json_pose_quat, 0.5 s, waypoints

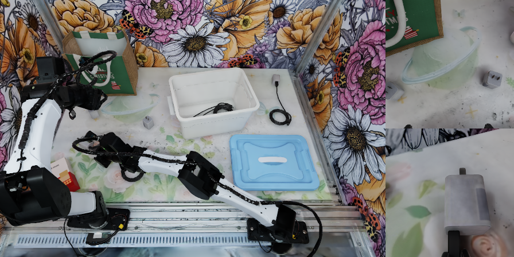R 254 394 18, 31 86 -41, 94 -34 1, 8. L 343 337 246, 67 -19 -72, -26 -96 1, 55. Camera -162 -7 844, 55 2 -83, 6 -100 2
{"right": {"position": [0.254, 0.394, 0.018], "rotation": [0.310, -0.686, -0.486, -0.445], "gripper": 0.008}, "left": {"position": [0.343, 0.337, 0.246], "rotation": [0.055, 0.919, -0.120, 0.371], "gripper": 0.055}}

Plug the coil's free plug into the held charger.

{"right": {"position": [0.250, 0.382, 0.035], "rotation": [0.303, -0.692, -0.490, -0.434], "gripper": 0.029}, "left": {"rotation": [0.055, 0.919, -0.120, 0.370], "gripper": 0.056}}
